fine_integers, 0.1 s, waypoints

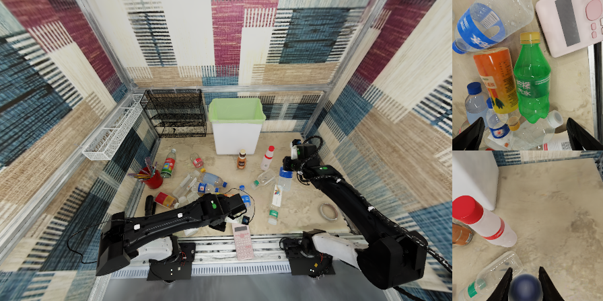R 359 -264 189, 71 1 -70, -6 -100 -7, 28. L 138 74 121, 30 -8 -95, -90 31 -31, 87. Camera -44 56 795, 62 -1 -78, -3 -100 -1
35934,-26435,18904,-28539,1265,-11966,2831,13844,7435,12114,-17047,23713,-3582,8666

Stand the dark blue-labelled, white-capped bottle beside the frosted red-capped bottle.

38773,-27338,22060,-27001,584,-15189,0,13840,7452,12137,-17133,23693,-3592,8614
